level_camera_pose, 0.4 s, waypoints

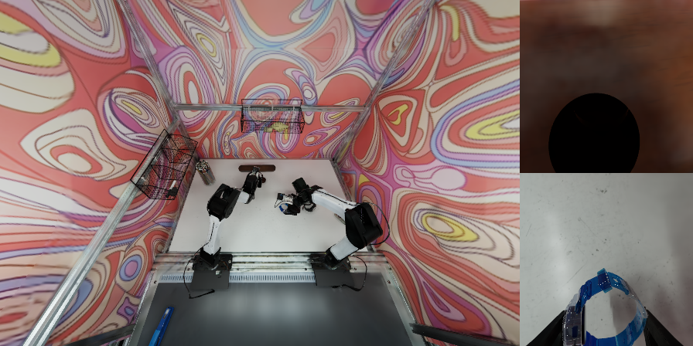R 165 822 380, -46 89 4, 21 6 98, 65. L -17 830 633, 22 33 92, 97 0 -23, 20. Camera 896, 0 78 62, 100 0 0
R541705345454589504521506598065 L496707408522533592597500477020

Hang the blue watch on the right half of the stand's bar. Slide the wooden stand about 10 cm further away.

R541701350445582514533506594064 L496708409523531592597500475000
